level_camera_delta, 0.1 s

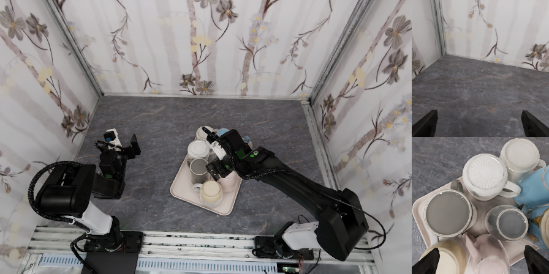R 46 759 403, -37 83 42, 75 1 66, 94. L -348 791 529, -11 16 98, 99 -11 13, 94. Camera 921, 0 83 56, 100 0 0

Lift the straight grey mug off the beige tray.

R475497471492487492500
